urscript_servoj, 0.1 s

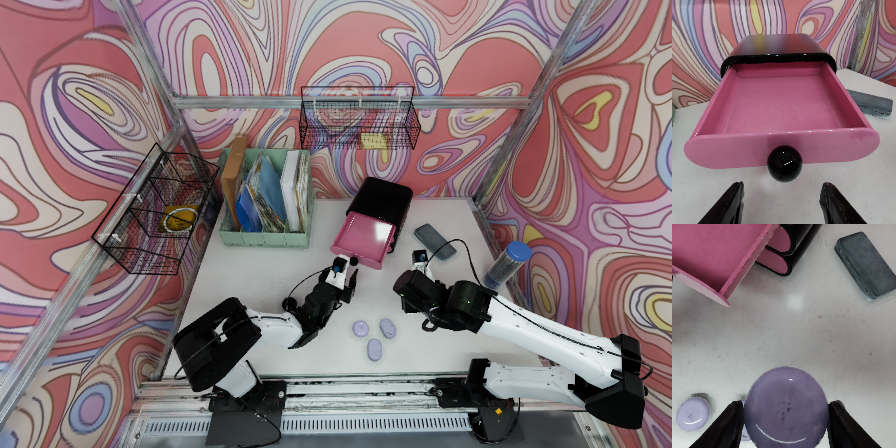R joints 57 65 58 -58 34 45, 213 -147 198, 66 0 -75, 6 -100 5, 51. L joints -51 88 26 52 -23 -3, 304 30 156, 87 -46 -17, -47 -89 -1, 48. Camera -127 67 881, 64 -1 -77, -1 -100 0
servoj([1.0035, 1.1287, 1.0124, -1.0187, 0.5944, 0.7853]) # right
rq_move(120) # right
servoj([-0.8909, 1.5372, 0.4572, 0.9043, -0.4045, -0.0575]) # left
rq_move(127) # left

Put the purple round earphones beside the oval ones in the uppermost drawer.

servoj([0.8817, 1.2304, 1.1468, -0.8851, 0.5108, 0.6019]) # right
rq_move(164) # right
servoj([-0.8493, 1.4081, 0.4571, 0.6045, -0.2176, 0.0287]) # left
rq_move(124) # left
